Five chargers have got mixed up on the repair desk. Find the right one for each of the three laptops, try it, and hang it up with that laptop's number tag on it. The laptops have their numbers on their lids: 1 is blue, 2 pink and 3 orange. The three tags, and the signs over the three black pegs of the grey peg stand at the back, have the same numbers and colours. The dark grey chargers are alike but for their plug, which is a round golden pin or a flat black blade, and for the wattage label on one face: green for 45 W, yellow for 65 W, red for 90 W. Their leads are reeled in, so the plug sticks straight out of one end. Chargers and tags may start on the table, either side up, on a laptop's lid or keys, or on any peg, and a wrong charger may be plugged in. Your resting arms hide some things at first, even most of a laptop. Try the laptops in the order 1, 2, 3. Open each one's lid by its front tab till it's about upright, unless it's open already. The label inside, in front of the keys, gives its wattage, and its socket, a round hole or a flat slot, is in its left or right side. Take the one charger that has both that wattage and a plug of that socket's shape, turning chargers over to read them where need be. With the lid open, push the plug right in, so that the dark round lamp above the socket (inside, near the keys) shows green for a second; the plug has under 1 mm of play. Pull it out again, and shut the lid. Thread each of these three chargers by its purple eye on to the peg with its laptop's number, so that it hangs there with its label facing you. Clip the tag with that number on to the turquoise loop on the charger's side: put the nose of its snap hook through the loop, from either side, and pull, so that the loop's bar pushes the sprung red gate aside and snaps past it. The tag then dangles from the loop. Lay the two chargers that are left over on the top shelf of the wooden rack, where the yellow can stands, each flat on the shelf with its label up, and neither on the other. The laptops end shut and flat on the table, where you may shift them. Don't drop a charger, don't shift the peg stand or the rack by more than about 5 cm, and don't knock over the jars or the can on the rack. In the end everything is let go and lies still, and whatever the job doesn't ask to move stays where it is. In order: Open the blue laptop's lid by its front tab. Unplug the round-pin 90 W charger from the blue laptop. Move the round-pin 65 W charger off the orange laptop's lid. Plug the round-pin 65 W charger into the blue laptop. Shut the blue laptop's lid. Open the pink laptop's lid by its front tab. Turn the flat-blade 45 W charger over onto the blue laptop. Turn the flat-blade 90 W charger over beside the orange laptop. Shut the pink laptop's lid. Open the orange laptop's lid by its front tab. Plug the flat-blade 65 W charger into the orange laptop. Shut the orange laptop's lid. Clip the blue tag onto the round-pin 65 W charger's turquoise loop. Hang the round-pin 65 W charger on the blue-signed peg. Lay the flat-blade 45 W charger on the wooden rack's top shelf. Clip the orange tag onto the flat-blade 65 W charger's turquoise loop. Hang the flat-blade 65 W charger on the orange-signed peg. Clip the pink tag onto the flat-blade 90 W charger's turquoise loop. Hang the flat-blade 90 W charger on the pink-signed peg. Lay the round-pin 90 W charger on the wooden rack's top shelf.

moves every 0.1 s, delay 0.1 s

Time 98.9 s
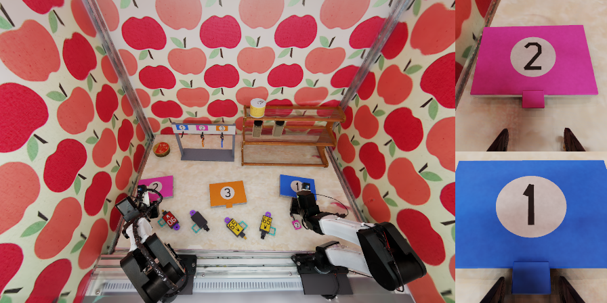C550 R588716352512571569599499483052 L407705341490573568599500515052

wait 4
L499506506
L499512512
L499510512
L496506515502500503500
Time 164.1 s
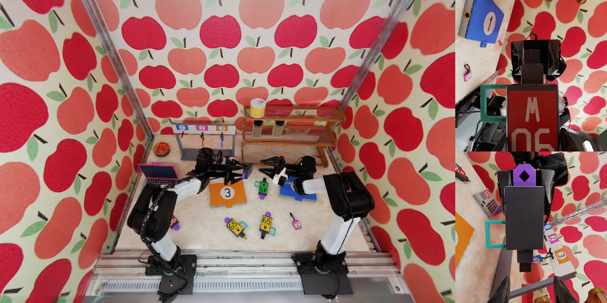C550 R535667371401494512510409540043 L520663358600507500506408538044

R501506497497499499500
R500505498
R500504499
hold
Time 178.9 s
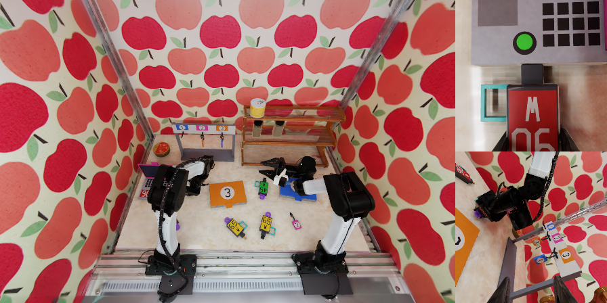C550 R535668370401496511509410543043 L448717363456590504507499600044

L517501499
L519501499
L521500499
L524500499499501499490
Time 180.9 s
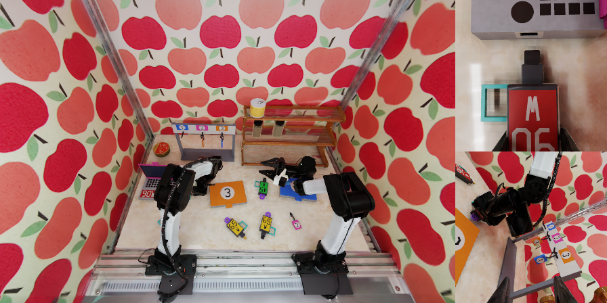C550 R535668370401496511509410543043 L456716363456590504507499600044

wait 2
L499491500
L499480500
L501469493500504500490
L505458489502507500490
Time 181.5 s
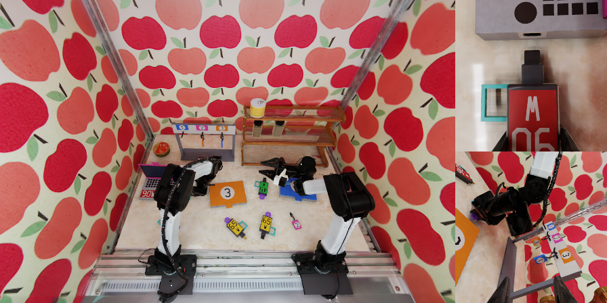C550 R535668370401496511509410543043 L456715362455589502507501600044

L509463477503513500490
L512473466503519500490
L508487467501517501490
L508494471502518501490
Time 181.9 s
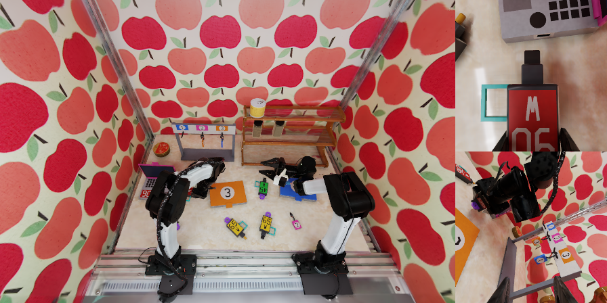C550 R535668370401496511509410543043 L459707353457590508520501598044

L511495475504519500490
L509494480505517500490
L513492479506519500490
L514493478507520499490
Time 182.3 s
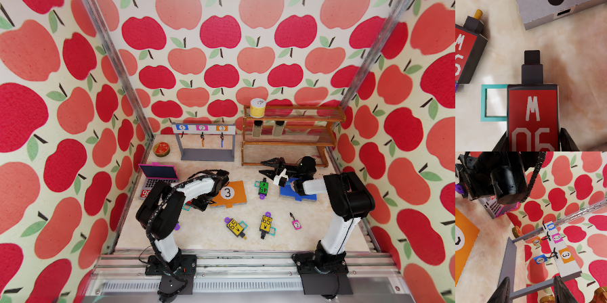C550 R535668370401496511509410543043 L462707342458590513538504593044

L509494480507516500490
L511494478506518500490
L513494477507519499490
L510495480506516500490
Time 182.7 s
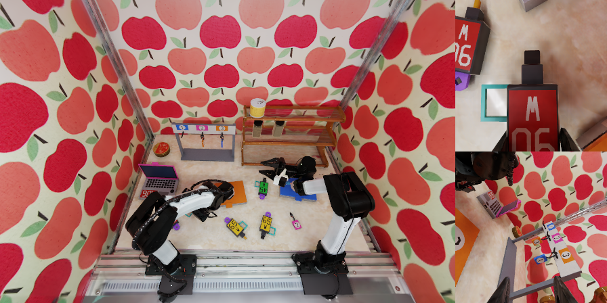C550 R535668370401496511509410543043 L466707330462590523557503582044

L511495478506516499490
L510496481506514499490
L507497479505514500490
L505496487505509499490
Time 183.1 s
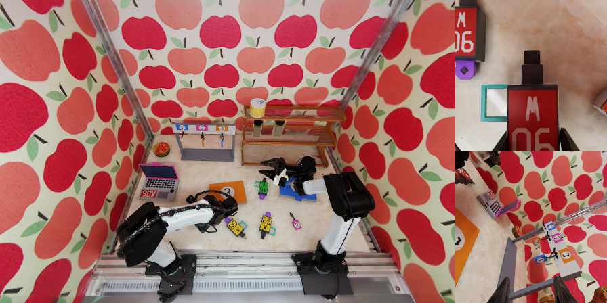C550 R535668370401496511509410543043 L469707323467590530570502571044

L502501493505505499490
L500505496505503500490
L500508496505503500490
L504507499505502498490
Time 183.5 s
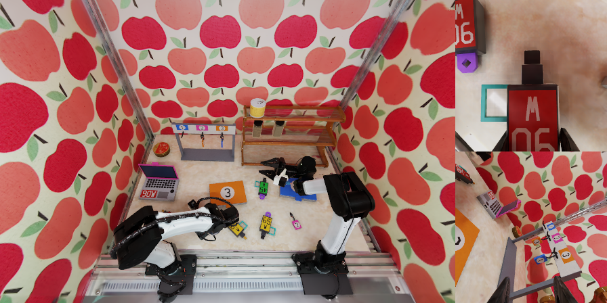C550 R535668370401496511509410543043 L469709317468589532577504564044

L505504503506501497490
L504504505506500497490
L503506505505500498490
L502508506505499498490
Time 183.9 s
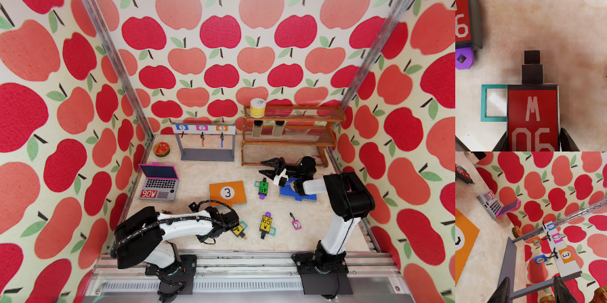C550 R535668370401496511509410543043 L470711316470589533578503563044

L503508506505499498490
L503505506505499498490
L503502506505499498490
L503500506505500498490
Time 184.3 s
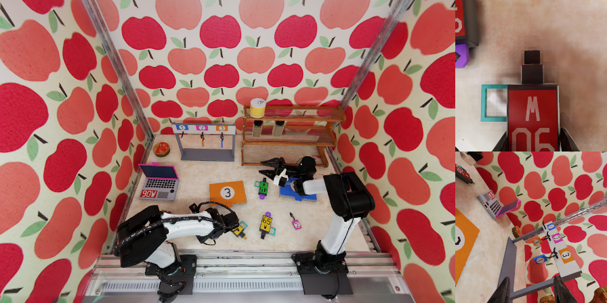C550 R535668370401496511509410543043 L470713316470589533578503563044

L502499506505500498490
L501499505505500499490
L501499505504499499490
L502498504503499499490
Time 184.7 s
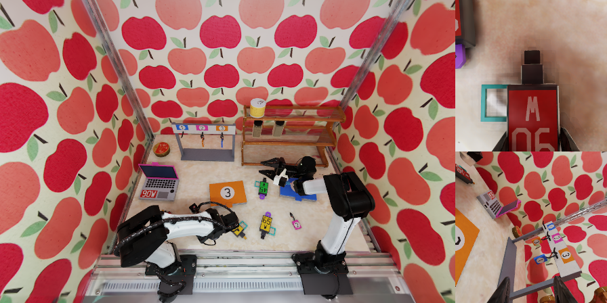C550 R535668370401496511509410543043 L470714317470589535578501563044

L501498503
hold
hold
hold
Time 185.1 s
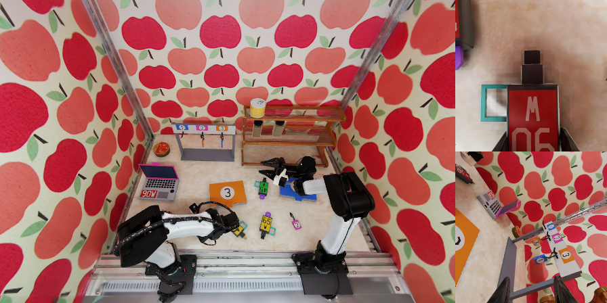C550 R535668370401496511509410543043 L470713318470588537577500564044

hold
L501501500
L501503500
L501506500
L500509500
L499509499
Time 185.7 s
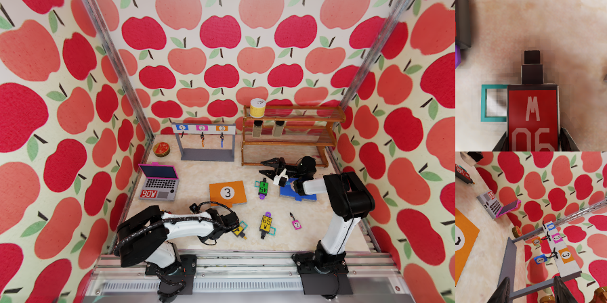C550 R535668370401496511509410543043 L471714318472588537577498564044

L499509499
L499508499
L499507499
L498505499
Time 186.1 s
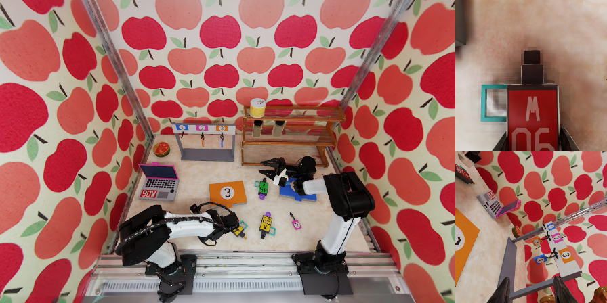C550 R535668370401496511509410543043 L471716318472588537577498564044

L498504499500500501522
L498504499500500501522
L497504498500500502520
L498503498
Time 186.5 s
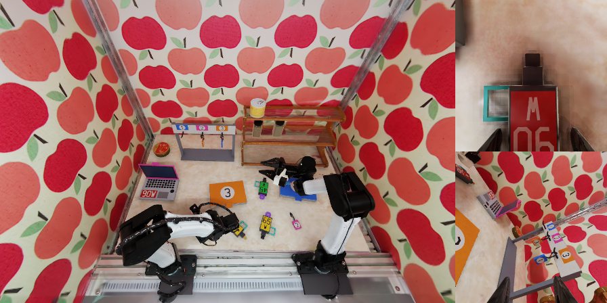C550 R535668370401496511509410543043 L471716319471588538577497564065

L499503498
L500502498
L500501498
hold
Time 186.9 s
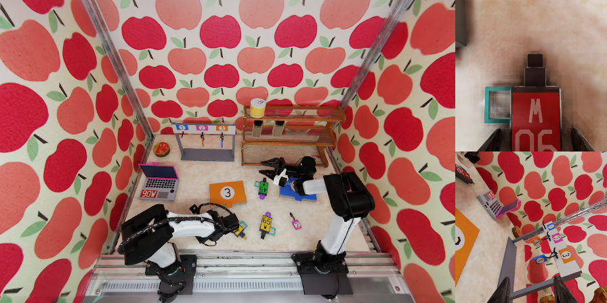C550 R535668370401496511509410543043 L470716318470588538577498564065

hold
hold
L502492497
L504484494
L504469494499502500486
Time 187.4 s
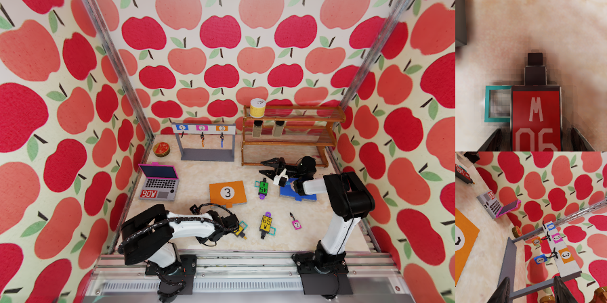C550 R535668370401496511509410543043 L470716318470587538577499564065

L504456497499502498486
L491457507498504498493
L477465515496507501500
L468474519495509504500
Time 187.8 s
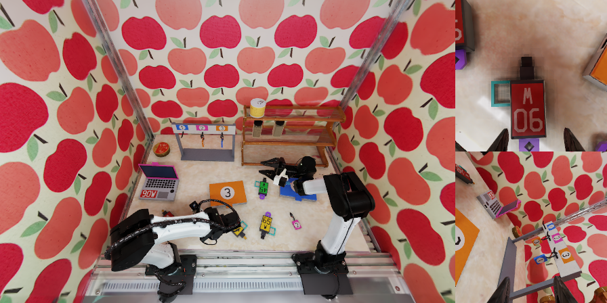C550 R535668370401496511509410543043 L472706319475588540578494562052

L468479523495513504500
L470481524495516503500
L471482527495518502500
L484488519496516501500
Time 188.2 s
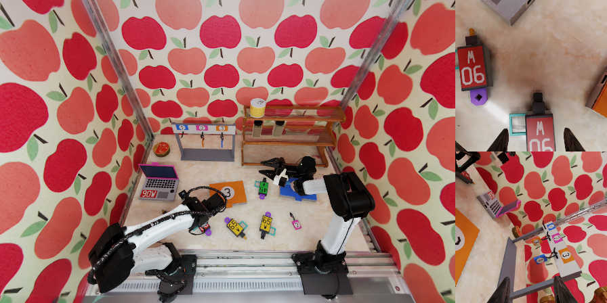C550 R535668370401496511509410543043 L460698327474589539580497560052

L487488521496518501500
L487486525497518500500
L480480532499517498500
L491479528502516496500
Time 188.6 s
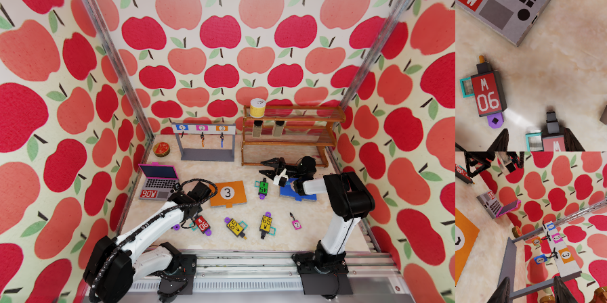C550 R535668370401496511509410543043 L449696332475591534586504551052

L493476531503518496500
L490476534503518496500
L482473540503517496500
L490477534504515497500
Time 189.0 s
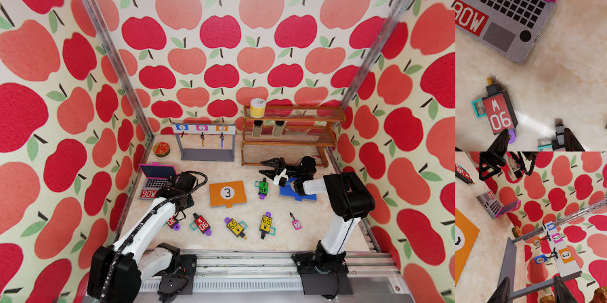C550 R535668370401495511509410543043 L443693337480592533590504544052

L491477534504517497500
L487476536504517497500
L479472541504517497500
L487475534505515497500
